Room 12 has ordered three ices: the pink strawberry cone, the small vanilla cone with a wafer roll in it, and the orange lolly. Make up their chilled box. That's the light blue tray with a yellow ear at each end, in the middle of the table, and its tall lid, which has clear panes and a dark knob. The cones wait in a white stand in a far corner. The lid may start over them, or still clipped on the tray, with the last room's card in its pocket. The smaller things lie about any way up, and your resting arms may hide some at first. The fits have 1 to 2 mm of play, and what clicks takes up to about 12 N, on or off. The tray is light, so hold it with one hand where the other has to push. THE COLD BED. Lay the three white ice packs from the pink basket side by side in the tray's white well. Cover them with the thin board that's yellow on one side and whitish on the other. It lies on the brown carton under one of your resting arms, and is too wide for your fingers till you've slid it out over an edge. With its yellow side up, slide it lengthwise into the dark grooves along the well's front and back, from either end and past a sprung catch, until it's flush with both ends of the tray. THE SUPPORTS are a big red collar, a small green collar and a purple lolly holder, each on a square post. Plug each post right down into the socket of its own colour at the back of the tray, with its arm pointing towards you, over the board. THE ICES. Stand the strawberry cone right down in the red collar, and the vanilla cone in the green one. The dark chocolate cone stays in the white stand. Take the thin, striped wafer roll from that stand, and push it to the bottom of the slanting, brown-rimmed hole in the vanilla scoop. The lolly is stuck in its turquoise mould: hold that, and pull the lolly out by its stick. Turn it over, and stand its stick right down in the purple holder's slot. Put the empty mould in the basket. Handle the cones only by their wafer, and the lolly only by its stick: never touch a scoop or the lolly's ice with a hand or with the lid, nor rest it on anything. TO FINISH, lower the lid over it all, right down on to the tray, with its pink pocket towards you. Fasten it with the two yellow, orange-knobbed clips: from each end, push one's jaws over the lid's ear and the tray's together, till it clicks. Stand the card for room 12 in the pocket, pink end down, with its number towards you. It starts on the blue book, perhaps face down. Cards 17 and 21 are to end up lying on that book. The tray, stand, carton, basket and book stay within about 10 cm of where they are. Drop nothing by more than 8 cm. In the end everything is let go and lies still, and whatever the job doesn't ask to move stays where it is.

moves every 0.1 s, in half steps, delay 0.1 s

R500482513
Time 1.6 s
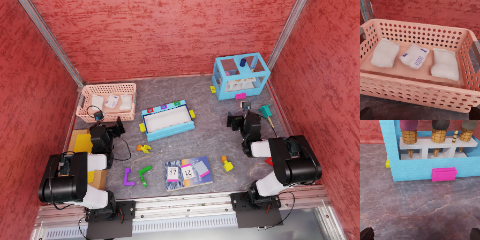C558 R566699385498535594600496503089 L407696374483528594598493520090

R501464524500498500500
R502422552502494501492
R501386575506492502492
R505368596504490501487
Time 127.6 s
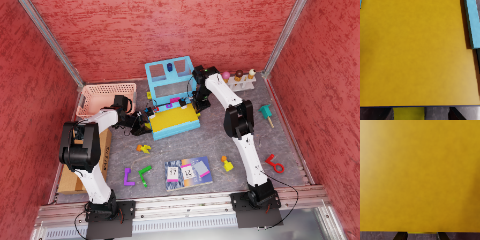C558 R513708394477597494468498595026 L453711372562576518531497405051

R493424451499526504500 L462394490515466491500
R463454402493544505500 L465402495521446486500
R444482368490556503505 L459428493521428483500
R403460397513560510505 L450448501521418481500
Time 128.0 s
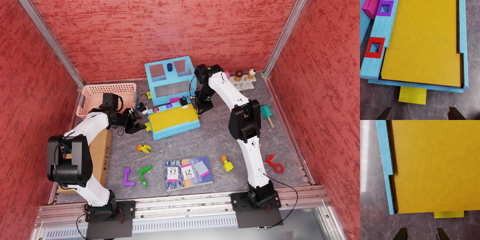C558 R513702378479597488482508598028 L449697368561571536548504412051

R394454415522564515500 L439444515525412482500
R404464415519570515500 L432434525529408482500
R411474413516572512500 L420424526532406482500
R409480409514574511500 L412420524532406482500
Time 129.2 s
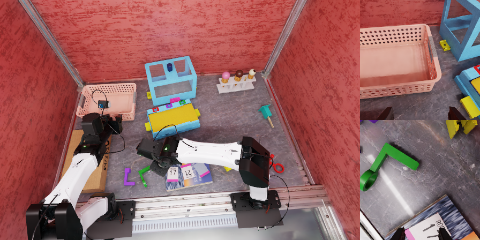C558 R467700311475596516555500584030 L419678368503546589600499497051

R428510433508580512500 L468482498513482500500
R444510448510576510500 L473482499512484502500
R463504476511564509500 L474482497512486502500
R473502492511552509500 L476482498512488502500
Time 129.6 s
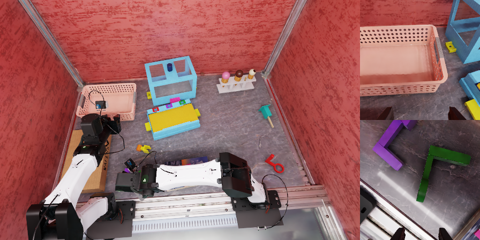C558 R456703296479595523577502564030 L418678368500545589600499500051

R487496510511536506500 L478484498509490502500
R494492521510526503500 L487488500506492502500
R496490525510518503500 L494494501
R494492523512512504500
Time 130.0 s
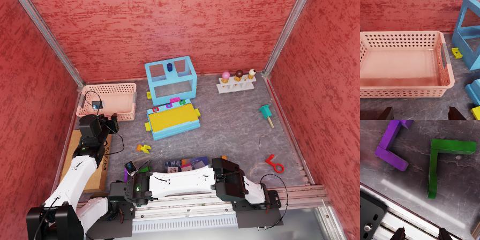C558 R455704294481595526584502555030 L415675368495541591600499505051

R494494523510510503500
R493494522510508503500 L503504500
R492494519509506505500 L503504500
R494496513506504502500 L503502500
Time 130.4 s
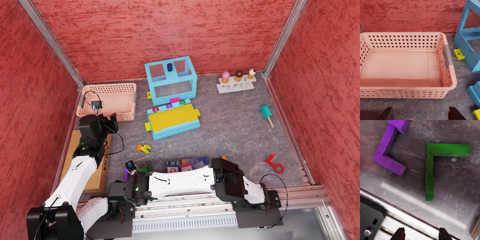C558 R455703296481594529585501552030 L415676368495541591600500506051

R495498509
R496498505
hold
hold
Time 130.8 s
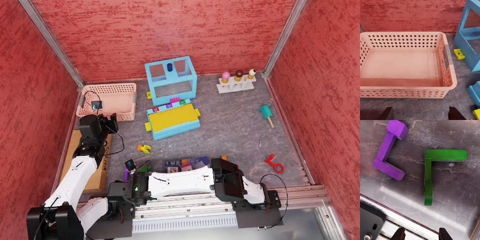C558 R454703297481593531586501551030 L415676368495541591600500506051

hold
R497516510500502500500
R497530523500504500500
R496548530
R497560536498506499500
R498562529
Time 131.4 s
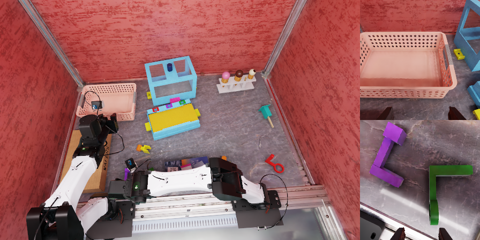C558 R453707300481593532587501549030 L415676368495541591600500506051

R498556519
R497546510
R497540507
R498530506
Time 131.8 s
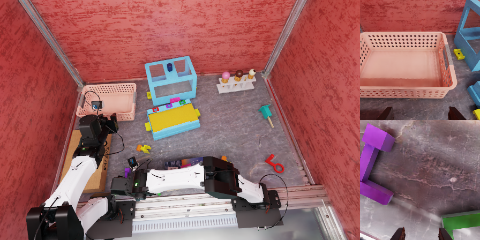C558 R452713303482593532588501547030 L415676368495541591600500506051

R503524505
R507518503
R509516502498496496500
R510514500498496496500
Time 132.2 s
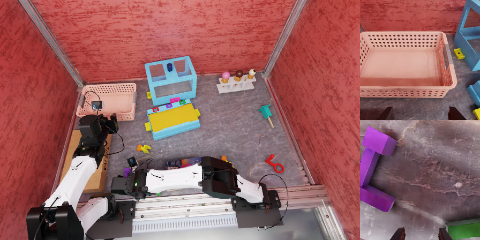C558 R451714303481593532588502547030 L415676368495541591600500506051

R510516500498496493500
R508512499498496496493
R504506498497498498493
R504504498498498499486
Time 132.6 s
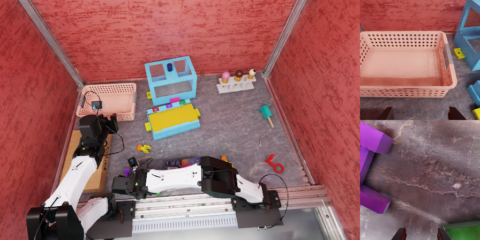C558 R452716304482593532588500548026 L415676368495541591600500506051

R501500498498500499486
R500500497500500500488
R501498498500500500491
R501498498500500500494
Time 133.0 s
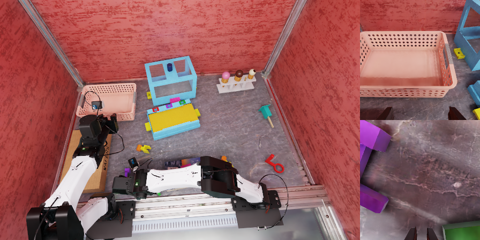C558 R452717304482593531587500549006 L415676368495541591600500506050

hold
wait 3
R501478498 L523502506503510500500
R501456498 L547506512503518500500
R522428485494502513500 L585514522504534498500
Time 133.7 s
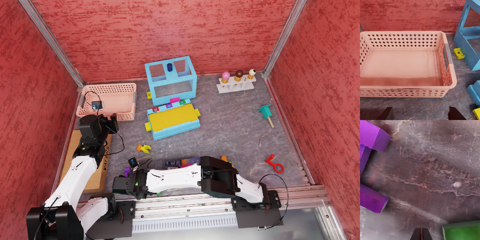C558 R453717304483593531587500549000 L416676368496541591600499505050

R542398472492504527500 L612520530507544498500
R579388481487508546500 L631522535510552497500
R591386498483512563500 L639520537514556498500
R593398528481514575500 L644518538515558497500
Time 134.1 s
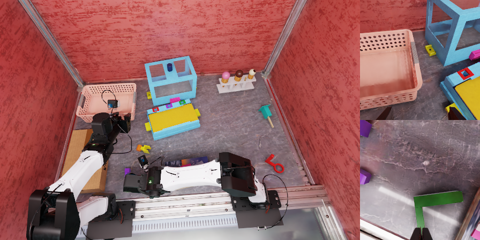C558 R469706301475593527588510547000 L436682373519542589598497480050

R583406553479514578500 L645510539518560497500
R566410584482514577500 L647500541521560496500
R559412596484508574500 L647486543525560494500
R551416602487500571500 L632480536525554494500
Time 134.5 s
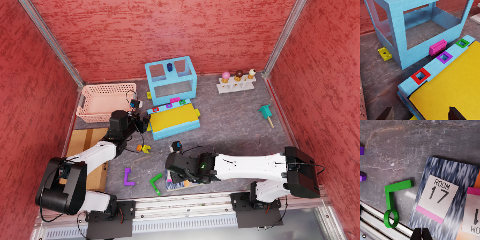C558 R490696315450583523585542531000 L458689379545541580588496452050

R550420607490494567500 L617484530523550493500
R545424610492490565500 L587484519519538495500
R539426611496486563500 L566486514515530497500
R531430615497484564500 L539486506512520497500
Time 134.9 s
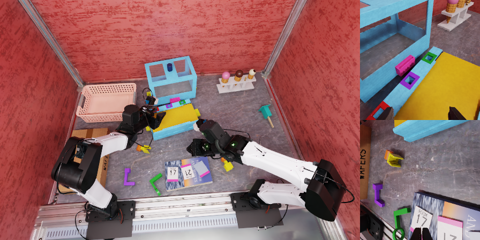C558 R503689335434571524575564519000 L472690383560535572578497437050

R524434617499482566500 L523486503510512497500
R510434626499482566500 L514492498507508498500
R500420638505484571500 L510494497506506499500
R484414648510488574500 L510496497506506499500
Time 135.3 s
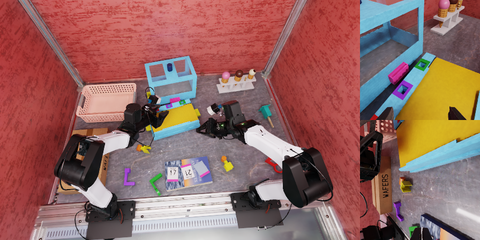C558 R512688360417552521554584505000 L474688383563533570575498433050

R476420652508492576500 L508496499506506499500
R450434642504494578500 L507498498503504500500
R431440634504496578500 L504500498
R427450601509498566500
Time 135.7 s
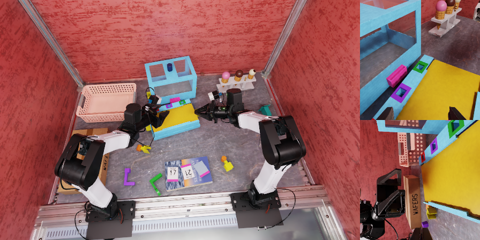C558 R509690383406525522525597496000 L475688383565531569573499432050

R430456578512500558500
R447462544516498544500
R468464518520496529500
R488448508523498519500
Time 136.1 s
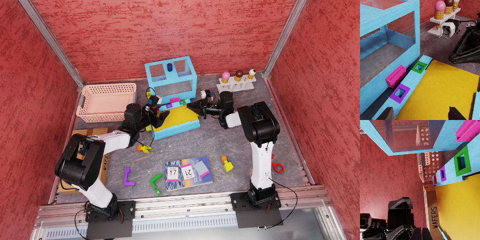C558 R501694392403508523507599491000 L476688383565531569573499432050

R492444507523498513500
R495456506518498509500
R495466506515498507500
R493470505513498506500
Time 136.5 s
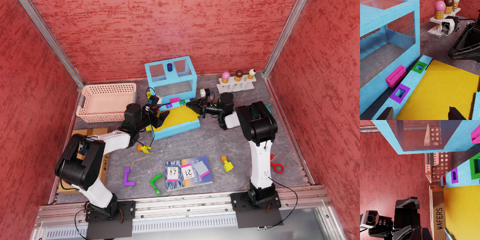C558 R501691392403503523502600496000 L476688383565531569573499432050

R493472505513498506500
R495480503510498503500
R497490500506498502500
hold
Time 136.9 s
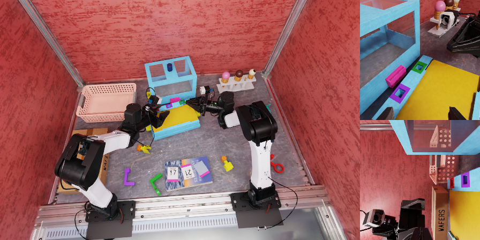C558 R500687393403499523500600502000 L476688383565531569573499432050

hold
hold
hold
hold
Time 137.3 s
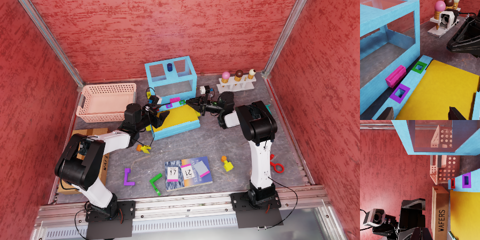C558 R500687393403499523499600502000 L476688383565531569573499432050

hold
L496508479491502508500
L495514458483504515500
L492526411465510531500
L486532374453514542500
L478554342439516557493
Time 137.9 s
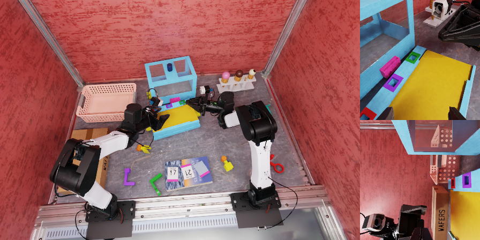C558 R500687393403499523499600502000 L476688374565544562570499428050

L471576325428518565493
L464590315420518572493
L454592305414516575500
L445588297416516576500
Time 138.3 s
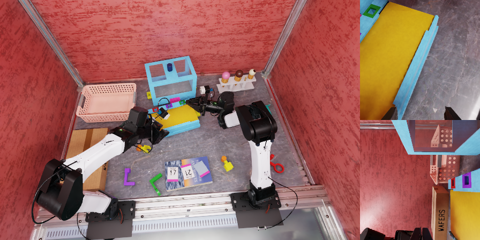C558 R500687393403499523499600502000 L476694350553577536562494422042

L440578296419516576500
L438562318429512569500
L440552342437508563500
L444538381450502550500
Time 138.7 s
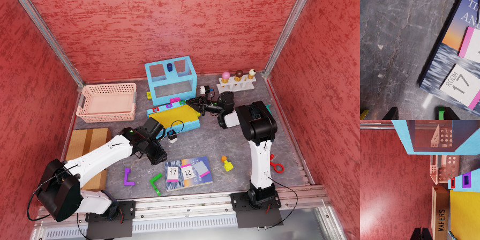C558 R500687393403499523500600502000 L474702326532595506555487417042

L452526410460498540500
L462514444473496527500
L472506468485494519500
L476502478489494514500
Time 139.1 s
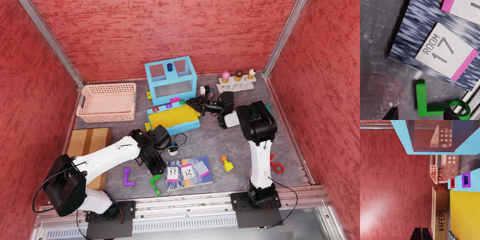C558 R500687393403499523500600501000 L470706315517598489555482419042

L478502483491496511500
L480502484493496512500
L481502485494496511500
L484502488495496509500
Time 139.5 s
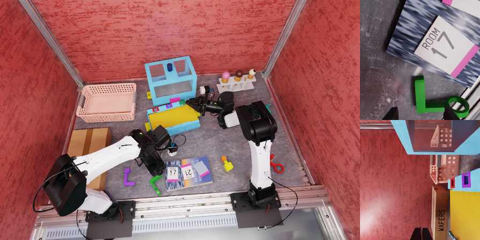C558 R500687393403499523500600501000 L469706314514598488557482420042

L489502491495498506500
L494500495
L497500498
hold
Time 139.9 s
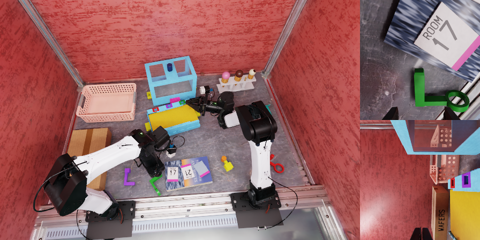C558 R500687393403499523500600501000 L467706313512598486558482421042

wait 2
L503516502
L507534503501498498500
L509548502
L510554497
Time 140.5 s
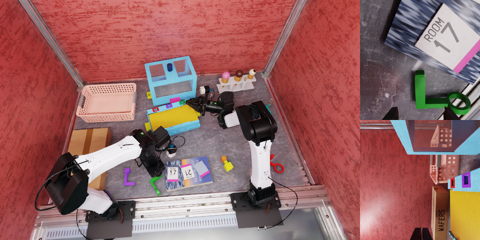C558 R500687393403499523500600501000 L468708313512598486558482421042

L508544496
L510536500
L507530501
L504530498
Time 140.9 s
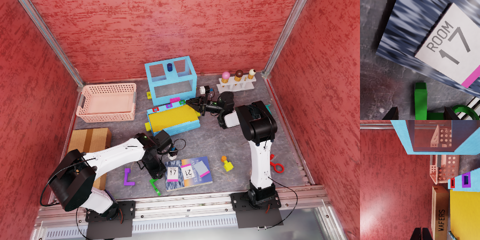C558 R500687393403499523500600501000 L469714313511598486559482421041

L502528497
L501526496
L502526494
L501528493
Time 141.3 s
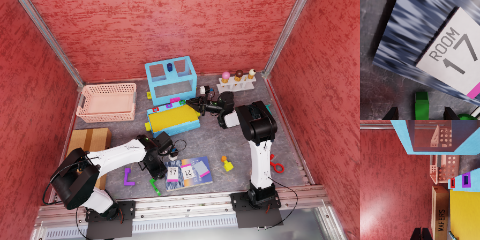C558 R500687393403499523500600501000 L469716313512598486559482421041

L499524494
L498518496
L498512496
L498510496
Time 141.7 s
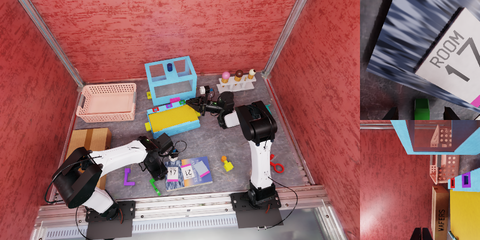C558 R500687393403499523500600501000 L470718313512598487559482421041

L497510495
L495510493
L497510495
L498506496
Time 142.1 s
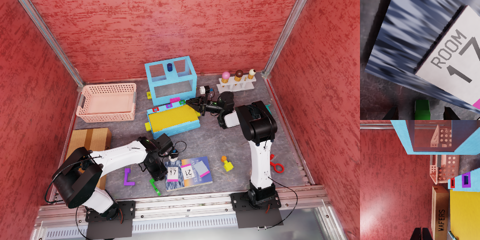C558 R500687393403499523500600501000 L469719312512598486559482421041

hold
hold
hold
hold
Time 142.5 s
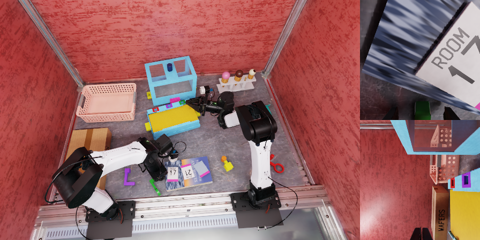C558 R500687393403499523500600501000 L469720312512598487559482421041

L501500498500498500493
L501500498500498500493
L500500500500500500486
L500500500500500500486
L500498500500500500486
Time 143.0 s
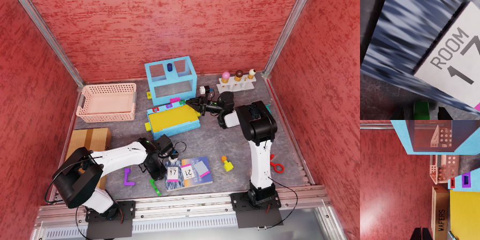C558 R500687393403499523500600501000 L470720312512598487559482421027

L500498500500500500486
L500498500500500500488
L500498500500500500491
L500498500500500500491
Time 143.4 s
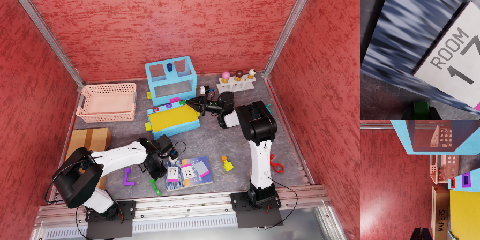C558 R500687393403499523500600501000 L470720312512598487559482421013

L500500500500500500495
L500500500500500500495
R511482493509504495506 L499478502500500500495
R522464485519508489506 L498460503
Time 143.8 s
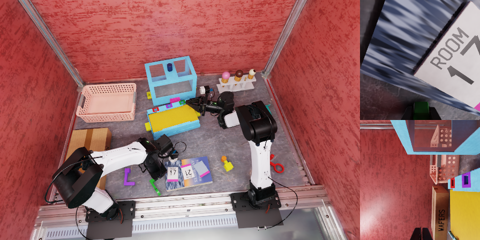C558 R500688393403500523500600502000 L469720312512598486559482421013

R540432463537510473508 L493428522503496500490
R554396446556512462507 L491404544507494501490
R558384431570508448508 L482394583510486500490
R561402423573506438505 L471398607509482502490
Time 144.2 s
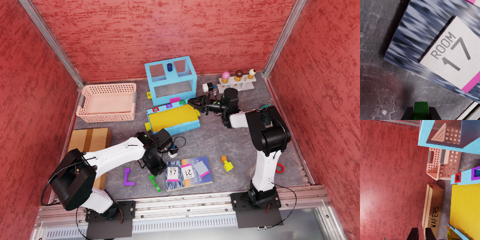C558 R504675386403506525511597520007 L470710316514598488562482423013

R553448414566502427507 L475408621504472498490
R547480409560498422505 L485418621497464495490
R541494404556492420507 L512438594482456483490
R540494399558486418505 L539450567471446469490
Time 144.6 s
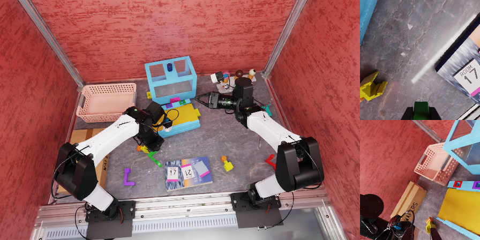C558 R511656373409525533541570559016 L468694341519598497576483437013

R532494390559480419507 L558480513460442458490
R532494390561476421505 L571500475450440450490
R530498388561474421507 L577520439447444445490
R529500390561472421505 L580532423447446442490
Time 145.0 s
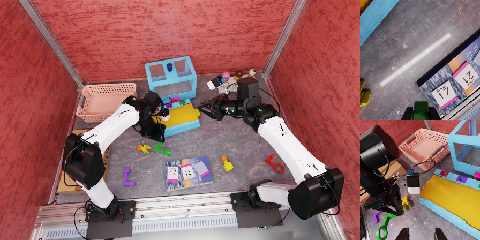C558 R513651356418545535550529582025 L475695340539591484585458467013

R526504393561470423507 L574524423457454445490
R527506396563470425505 L570508438468462447490
R526512400563468427508 L563492463481472454490
R525512405563468427506 L552486480487480462490
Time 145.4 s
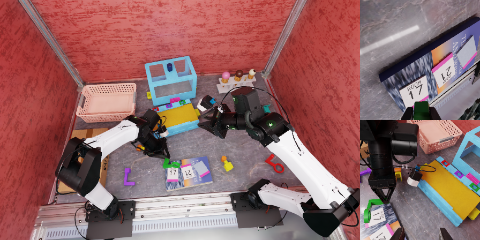C558 R511649336428560535533485593034 L481704325558577474580440499013

R521518412566470430508 L540478498495488471490
R519520418568472431505 L531474507500494477490
R515530427568474434508 L522474507504498483490
R512536438570476435506 L516478505504500485490
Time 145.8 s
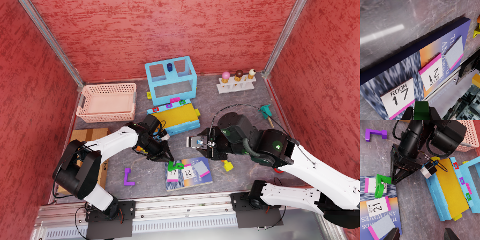C558 R508652316438569537496450586043 L485704324565572476575434505013

R501548447571476439510 L513480503504500488490
R491560454573476441507 L510480500503502490490
R475588467573476443500 L508484499503502493490
R461608479575476445500 L506490499
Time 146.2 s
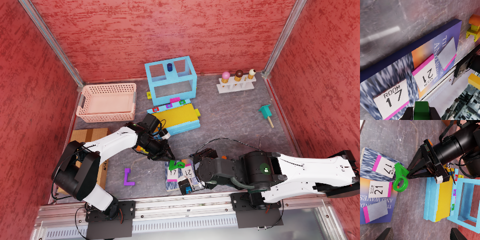C558 R502662301449572547459432560052 L486702325568570476572431505013

R449616506566478456500 L504494501
R436612523556480468500
R437592537541486484500
R440574539531488494500
